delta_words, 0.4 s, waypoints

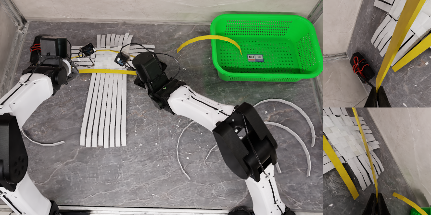R -48 752 493, -22 53 82, 52 -65 55, 1. L -321 753 496, -22 72 66, 48 67 -57, 1. Camera 859, 1 92 40, 100 -1 0

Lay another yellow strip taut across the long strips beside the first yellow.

R down 7 near 3 tipright 1 close 1 L down 6 tipnear 1 close 1
